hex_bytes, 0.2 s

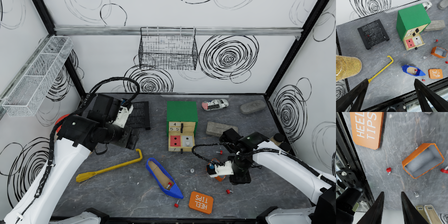R 269 753 289, 4 100 -6, 3 6 100, 35. L -149 574 379, 19 84 51, 94 0 -35, 93. Camera 861, 1 76 64, 100 -1 0

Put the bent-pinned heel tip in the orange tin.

82F7558977987D5614A05800800800800800800000
